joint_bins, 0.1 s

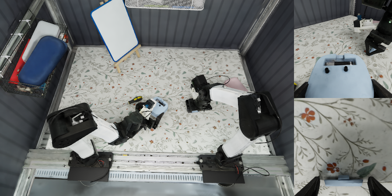R joints 18 94 49 -35 2 8, 280 -213 17, 16 2 -99, 18 -98 0, 70. L joints -62 88 16 55 -23 -4, 227 11 105, 75 -60 -28, -63 -78 -2, 88. Camera -169 45 885, 51 0 -86, 3 -100 1

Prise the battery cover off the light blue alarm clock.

129 127 131 125 126 125 175 136 115 123 119 129 129 129
